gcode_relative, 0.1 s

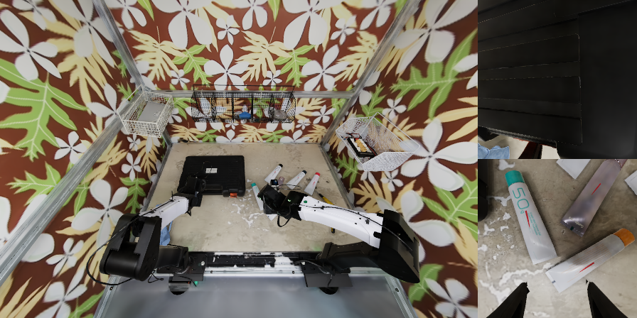R 229 -100 98, 43 1 -90, 3 -100 1, 60. L 292 321 36, 44 30 -85, -1 -94 -33, 25. Camera -45 63 797, 63 0 -78, 0 -100 0

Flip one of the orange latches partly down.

T1 G91 G1 X0.1 Y-0.3 Z0.1 A0.0 B0.0 C0.0 S59.1
T2 G91 G1 X0.3 Y0.0 Z0.8 A0.0 B-0.9 C0.0 S18.1
